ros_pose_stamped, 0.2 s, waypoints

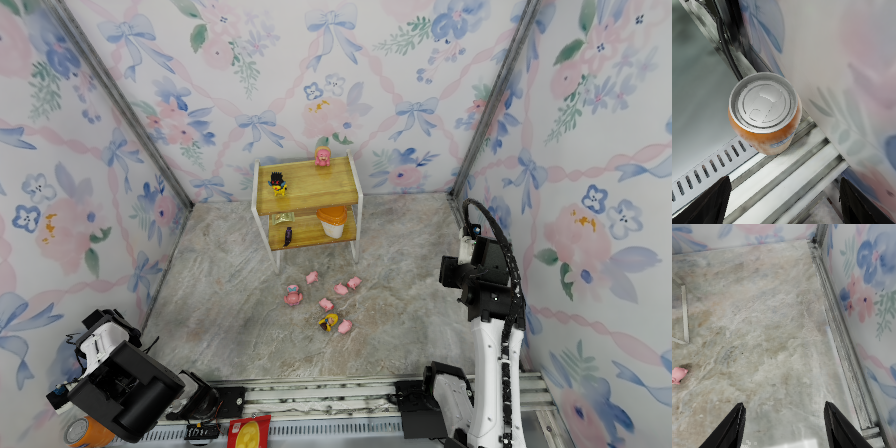R 249 -365 260, 69 -13 -71, -18 -98 0, 55. L 6 531 103, -58 47 -67, 61 79 4, 80. Camera -100 -71 892, 62 1 -78, -3 -100 -3
right_pose: {position: {x: 0.2491, y: -0.3651, z: 0.2598}, orientation: {x: 0.921, y: -0.082, z: 0.379, w: 0.034}}
right_gripper: {position: 0.0546}
left_pose: {position: {x: 0.0061, y: 0.5310, z: 0.1027}, orientation: {x: -0.285, y: -0.867, z: -0.148, w: 0.381}}
left_gripper: {position: 0.0802}

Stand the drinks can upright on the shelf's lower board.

right_pose: {position: {x: 0.2492, y: -0.3652, z: 0.2591}, orientation: {x: 0.920, y: -0.077, z: 0.382, w: 0.033}}
right_gripper: {position: 0.0545}
left_pose: {position: {x: -0.0102, y: 0.5292, z: 0.1039}, orientation: {x: -0.255, y: -0.861, z: -0.125, w: 0.422}}
left_gripper: {position: 0.0800}
